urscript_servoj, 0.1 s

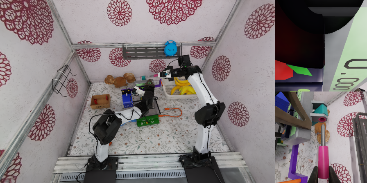R joints 9 119 129 -54 -44 -87, 490 -101 331, 41 76 -50, 69 10 72, 15. L joints -46 111 73 37 -40 -88, 449 -23 277, 99 -13 1, -2 -3 100, 72. Camera -121 67 881, 64 -1 -77, -3 -100 -2
servoj([0.1594, 2.0709, 2.2543, -0.9438, -0.7603, -1.5237]) # right
rq_move(213) # right
servoj([-0.8105, 1.9318, 1.2805, 0.6514, -0.7028, -1.5436]) # left
rq_move(55) # left

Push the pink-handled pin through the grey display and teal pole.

servoj([0.1696, 2.0669, 2.2364, -0.9253, -0.7473, -1.5079]) # right
rq_move(255) # right
servoj([-0.8105, 1.9320, 1.2779, 0.6556, -0.7018, -1.5436]) # left
rq_move(171) # left
